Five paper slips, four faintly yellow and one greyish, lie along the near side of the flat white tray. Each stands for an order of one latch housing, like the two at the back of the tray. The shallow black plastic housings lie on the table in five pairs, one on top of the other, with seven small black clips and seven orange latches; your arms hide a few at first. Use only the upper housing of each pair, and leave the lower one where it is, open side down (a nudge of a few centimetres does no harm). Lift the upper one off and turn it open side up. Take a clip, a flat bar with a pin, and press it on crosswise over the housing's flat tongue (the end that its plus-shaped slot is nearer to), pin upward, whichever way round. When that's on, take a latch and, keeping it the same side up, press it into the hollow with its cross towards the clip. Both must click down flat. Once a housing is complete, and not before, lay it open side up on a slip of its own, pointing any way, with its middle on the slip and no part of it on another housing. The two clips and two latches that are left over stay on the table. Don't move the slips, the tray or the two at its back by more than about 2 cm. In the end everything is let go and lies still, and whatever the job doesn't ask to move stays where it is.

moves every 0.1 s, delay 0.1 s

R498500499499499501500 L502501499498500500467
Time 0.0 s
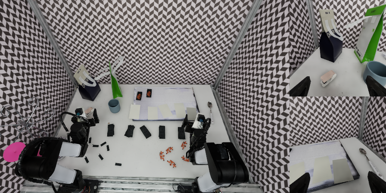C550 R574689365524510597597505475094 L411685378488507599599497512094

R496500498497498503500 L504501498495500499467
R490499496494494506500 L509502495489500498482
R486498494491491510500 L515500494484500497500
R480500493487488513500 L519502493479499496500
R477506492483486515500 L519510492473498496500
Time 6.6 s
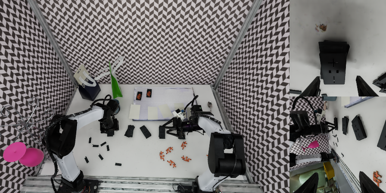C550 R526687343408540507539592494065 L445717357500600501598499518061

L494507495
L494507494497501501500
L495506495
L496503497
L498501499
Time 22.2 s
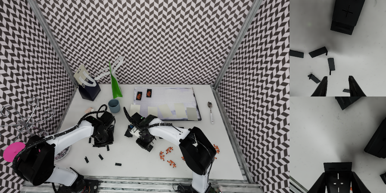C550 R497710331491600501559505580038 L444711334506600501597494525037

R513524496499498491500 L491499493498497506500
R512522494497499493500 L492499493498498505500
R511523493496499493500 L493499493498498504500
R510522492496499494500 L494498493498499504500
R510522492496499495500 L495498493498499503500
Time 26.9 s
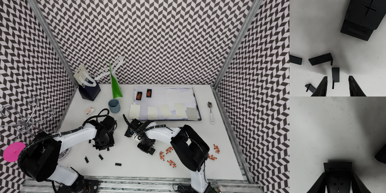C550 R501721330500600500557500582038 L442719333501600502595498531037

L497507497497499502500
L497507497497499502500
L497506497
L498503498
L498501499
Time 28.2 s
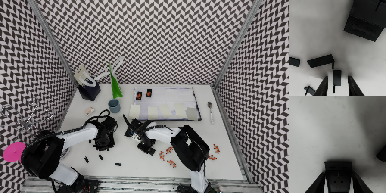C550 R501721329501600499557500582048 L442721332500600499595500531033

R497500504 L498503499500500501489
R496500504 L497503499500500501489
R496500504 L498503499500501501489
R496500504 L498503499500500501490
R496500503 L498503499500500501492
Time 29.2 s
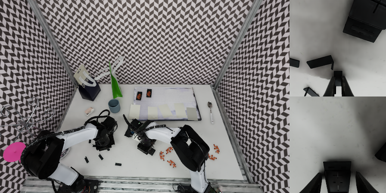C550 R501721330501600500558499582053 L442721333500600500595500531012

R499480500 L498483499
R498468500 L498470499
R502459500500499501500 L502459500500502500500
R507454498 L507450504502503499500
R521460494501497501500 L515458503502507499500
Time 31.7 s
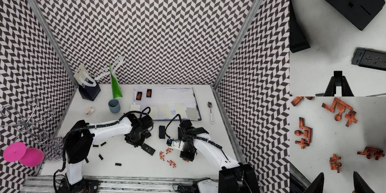C550 R555712316502600500538499592046 L485712333499600499592501460012

R507498494500494501500 L516493501500511499500
R505498494500495501500 L516493501500510499500
R504497494500496502500 L516493500501509499500
R504497494500497502500 L515494499500509499500
R503497495500497502500 L512493500501507499500
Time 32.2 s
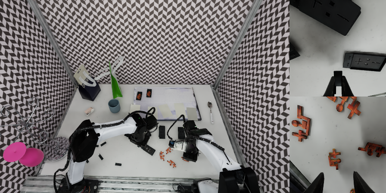C550 R558712315502600500534499594046 L490712333498600499587501451012

R501497495500497501500 L512493500501507499500
R500497495 L512493500500507499500
R499497495 L512493500501506499500
R499497495 L509493500501505499500
R499497495 L506493500500504499500
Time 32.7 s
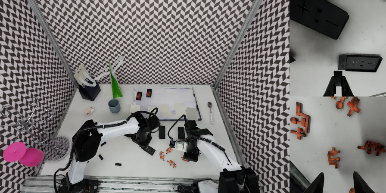C550 R559712315502600500533499594046 L493713333498600499585501447012

R500498495 L506493500500503499500
R499499496 L506493501501503499500
R499500497 L506493501501503498500
L505494500501503498500
L503496499
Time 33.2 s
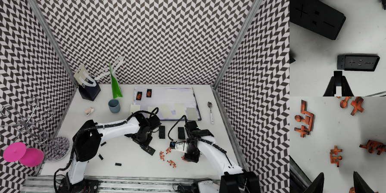C550 R559711314502600500532499595046 L494712333498600499584501445012

L502497500
L502497500
L501497500
L501498500
L501498500
L501498500
L501498500
L501498500
L501498500
L501498500
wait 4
R499504500 L502502501
R498508499 L503506502500502500500
R498515499 L504512502
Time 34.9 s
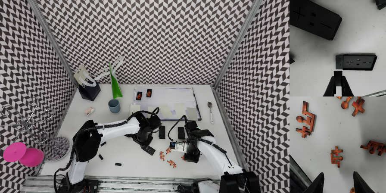C550 R558711314501600500532500595046 L494711333499600500583501444012

R497520500500499500500 L504518503
R498520503 L503522502
R497517505 L501525501
R497513506 L497529498498502503500
R497511506 L494532496498502503500
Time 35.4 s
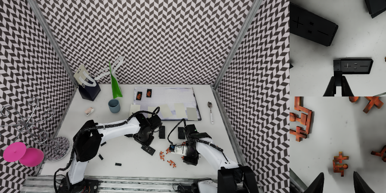C550 R559718312501600498532501595046 L497712335502600502582499443012

R497509505 L492532495497502504500
R498508504 L492531495498501503500
R498505503 L494530496498501503500
R498504502 L493530496498501503500
R498502502 L493530496498501503500
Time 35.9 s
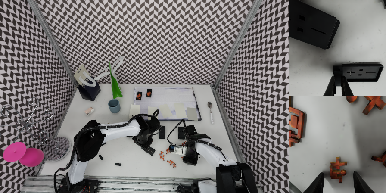C550 R558720313501600500532500595046 L495718334502600501582499442012

R498502501 L491532495498501503500
R498502501 L490534494498501504500
R498502501 L489534493497501504500
R498502500 L488536493497501505500
L487538493497501505500
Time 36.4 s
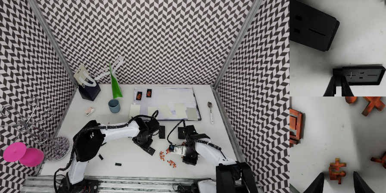C550 R558721313501600500531500595046 L495719334504600502582498442012

L487541492496501506500
L486544492496501506500
L486544492496501507500
L486543492495501507500
L486543492495501507500
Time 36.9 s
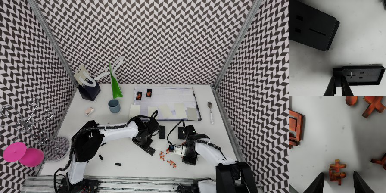C550 R558721314501600500531500595046 L495719334505600503582498442012

L486543492495501507500
L486543492495501507500
L486543492495501508500
L486543492495501508500
L486543492495501508500
L488532493495501507507
L490521494495501507500
L492510496495501507500
L495499497495501507500
R500500500500500501495 L495500498496501506521
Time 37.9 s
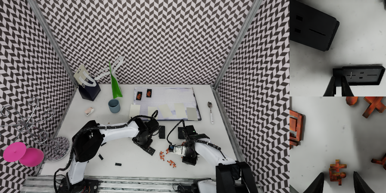C550 R558721313501600500531500595046 L495719334504600503582498442012

R500500500500500500495 L495502498497501505521
R500500500500500500494 L492509496497501505513
R500500501500500500494 L492511496497500505500
R500500501500500500494 L495511497498500504500
R500500501500500500494 L496511498498500503500
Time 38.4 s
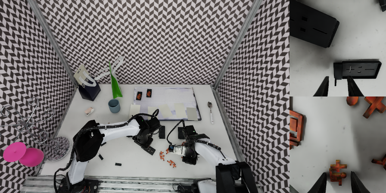C550 R558721313501600500531500595036 L495716334502600501582499442032

R500500500500500500494 L497510498498500503500
R500500500500500500494 L497508498
R500500500500500500494 L498505499
R500500500500500500494
R500500499500500500494
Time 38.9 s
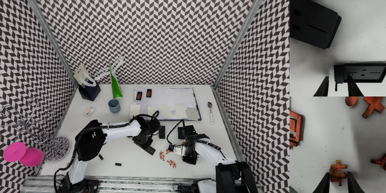C550 R558721314501600500531500595026 L494719333499600500581501442032

R500500499500500500494
R500500499500500500495
R500500499500500500495
R500500499500500500507 L499496500
R500500499 L499492500
R500496499 L500480500
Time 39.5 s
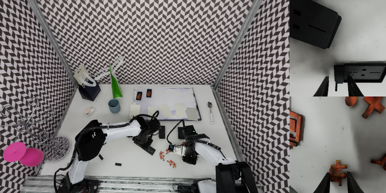C550 R558721314501600500531500595025 L494719333499600499581501442032

R500492499 L501468501
R500482499 L502460505501498498500
R500471501 L499457506501497498500
R497462506 L495463514501490498500
R494458506502501500500 L493469522502484497500
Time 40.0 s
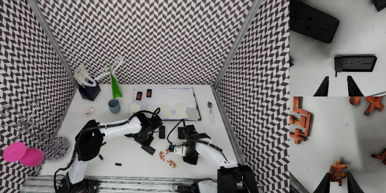C550 R558717313501600499531500595025 L495711334498600499582501442032

R485467504500503500500 L492477532502477496529
R478475502499505500500 L491485537502473495529
R468487504498507500500 L493490537502472495516
R463494508499510500500 L495497535502472496500
R468498510500511500500 L498500527501478497500
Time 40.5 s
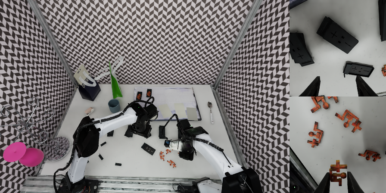C550 R549707315501600500531500595025 L493705346502600502594499465061

R467498513502512500500 L499501525501479497500
R462498518503513501500 L500499525501480496500
R456498521504512501500 L500498528502479495500
R453499522505513502500 L499498530502478495500
R453499521505514502500 L499498531502478496500
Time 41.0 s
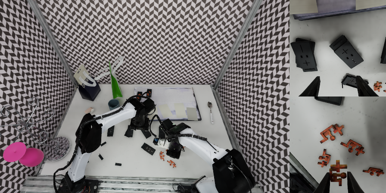C550 R535709317503600496539502592025 L492706355504600502599496488061

R453499521505514502500 L499499531502478496500
R452500522504513502500 L498499533502477496500
R452500521504513502500 L496499533502476496500
R460500519504511502500 L497499529502479496500
R465499516504510502500 L496499529501478496500
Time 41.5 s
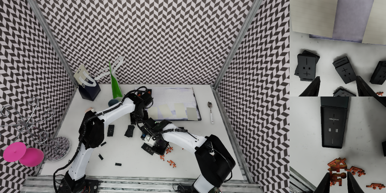C550 R518711322503600497549501587025 L491707366507600506599492513061

R471499514503509502500 L496499528501478497500
R474498513503507502500 L497499528501479497500
R480498512503506502500 L495500524501481497500
R485498510503504501500 L495500519500483498500
R488498509503503501500 L495499516500486498500
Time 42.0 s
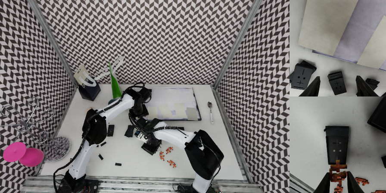C550 R509712325502600498556500583025 L491707376509599509593488535061

R489498509503502501500 L497498515501487499500
R490498508502502501500 L496499513501489499500
R491497509503501501500 L496499511500491499500
R492497508503501501500 L495499512501491499500
R494497507 L494499513501490499500
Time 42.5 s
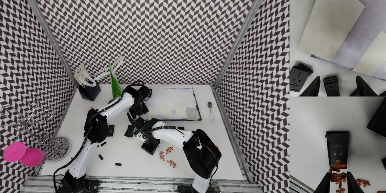C550 R508712326502600498558500582025 L491707380510599510589487544061

R494497507 L495499511501491500500
R494497508 L496499509501493500500
R494497508 L496500507501495500500
R495498507 L495500505500496500500
R498500504 L496500505500497501500
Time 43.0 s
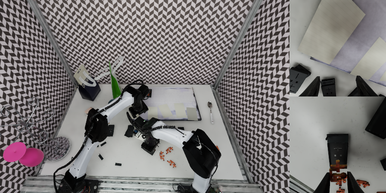C550 R506711327501600499558500582025 L491707382510599511586486549061

R499500502 L496499505501497501500
R499500502 L496500504
L496500502
L497500502
L498500501
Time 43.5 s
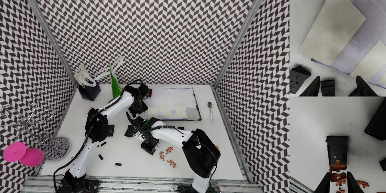C550 R506711327501600500558500581025 L490707383509599511585486551061

hold
hold
hold
hold
hold
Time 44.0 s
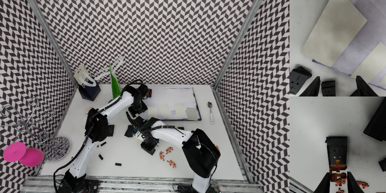C550 R506711327501600500558499581025 L489708383509599512585487552061

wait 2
R500503500
R500506499
R500511499
R501514498
R502515496
R504515495
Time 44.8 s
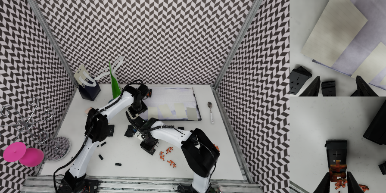C550 R505713328500600501558499581025 L489708383508599511585487552061

R504514495
R504513495
R504514496
R504513496
R505512495
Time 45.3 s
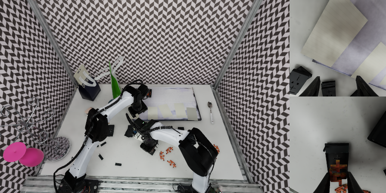C550 R505716328500600501558499582025 L489708383508599511585487552061

R505509495
R505507495
R505506495
R505506495
R506506494
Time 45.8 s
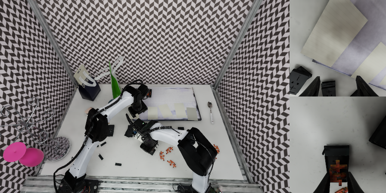C550 R505717328500600502558499582025 L489708383508599511585487552061

R505505495
R503503497
hold
hold
hold
R501501499499500500514
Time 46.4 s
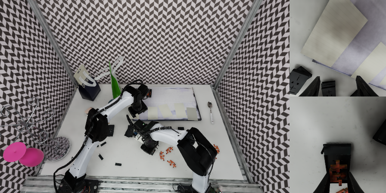C550 R506718327501600501558499581025 L489708383508599512585487552061

R501501499499500500509
hold
hold
hold
hold
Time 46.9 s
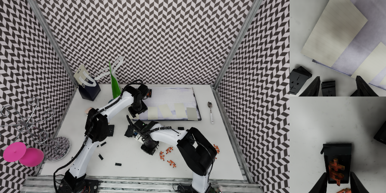C550 R506719327501600500558499581035 L489708383508599512585487552061

hold
R500495501
R500491501
R499482501
R497472502
R495470504
R495471503
R497478501502500502475
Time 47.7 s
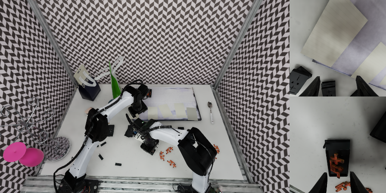C550 R506715327503600498558500581035 L489708383508599512585487552061

R498482501502500502475
R497483502503500503487
R495484503503500503500
R495484504503500504500
R494484504503500504500
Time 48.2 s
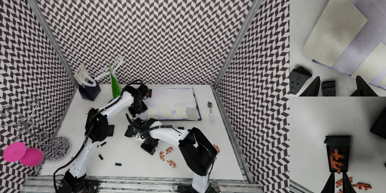C550 R507714326504600497558500581010 L489708383508599512585487552061

R495489504503500504500
R496497503502500502500
R498509501
R499517500
R499522500
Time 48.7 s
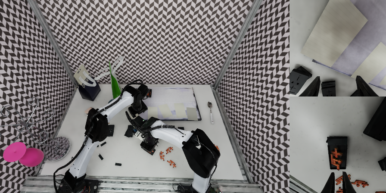C550 R505710327501600500558499581010 L489708383508599512585487552061

R501526499
R501525498
R501525498
R502526497
R504526496
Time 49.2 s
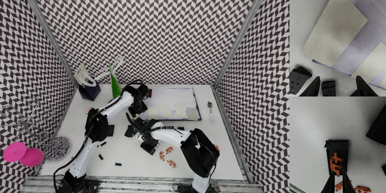C550 R505714328500600501558499581010 L489708383508599512585487552061

R505527495
R505527494
R505527494
R506527494
R506527493
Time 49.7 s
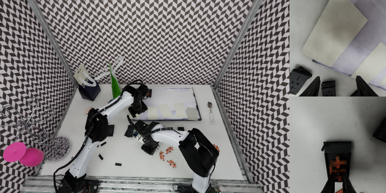C550 R506718327500600502558499581010 L489708383508599512585487552061

R507529493
R507527493498500498500
R509530491497500497500
R509532491497500497500
R510534490496500496500
